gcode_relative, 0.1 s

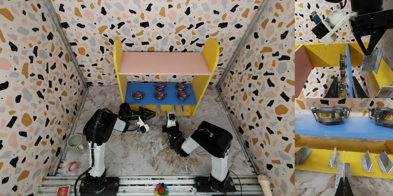R 366 -83 95, 98 8 -16, 9 -100 1, 2. L 357 13 155, 9 -100 0, 1 0 -100, 21. Camera -116 65 880, 64 -1 -77, -1 -100 1

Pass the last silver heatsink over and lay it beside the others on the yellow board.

T1 G91 G1 X9.8 Y0.6 Z-6.6 A-0.6 B0.3 C0.0 S0.0
T2 G91 G1 X0.4 Y0.2 Z0.2 A0.0 B0.0 C0.0 S21.6
